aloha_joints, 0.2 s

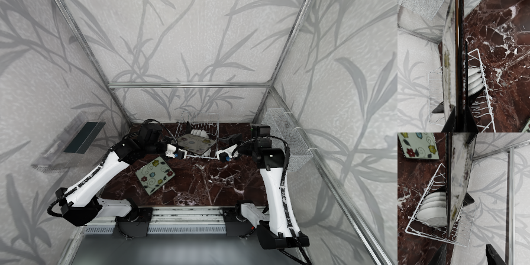R joints 3 61 84 -64 -43 -103, 236 -180 386, 52 71 -48, 51 19 84, 42. L joints -43 76 88 -51 16 70, 233 20 352, 35 -72 -60, -71 22 -67, 7. Camera -127 -72 905, 64 1 -77, 0 -100 -1
[-0.755, 1.320, 1.539, -0.890, 0.286, 1.219, 0.07, 0.046, 1.062, 1.473, -1.121, -0.743, -1.800, 0.45]

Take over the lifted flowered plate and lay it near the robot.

[-0.760, 1.338, 1.516, -0.744, 0.247, 1.249, 0.00, 0.090, 1.088, 1.497, -1.162, -0.738, -1.822, 0.44]
